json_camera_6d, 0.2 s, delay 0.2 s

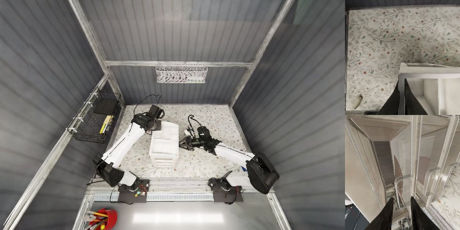R 50 204 769, -94 21 28, 35 63 69, 31. L -121 76 769, 0 17 99, 100 4 -1, 9. Camera 894, 0 -63 -78
{"right": {"position": [0.050, 0.204, 0.769], "rotation": [0.036, -0.750, 0.661, 0.350, 0.629, 0.695], "gripper": 0.031}, "left": {"position": [-0.121, 0.076, 0.769], "rotation": [0.036, -0.986, 0.165, 0.999, 0.035, -0.009], "gripper": 0.009}}

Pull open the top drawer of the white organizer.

{"right": {"position": [0.063, 0.200, 0.763], "rotation": [0.041, -0.765, 0.642, 0.326, 0.618, 0.716], "gripper": 0.000}, "left": {"position": [-0.121, 0.076, 0.769], "rotation": [0.035, -0.986, 0.166, 0.999, 0.034, -0.008], "gripper": 0.000}}
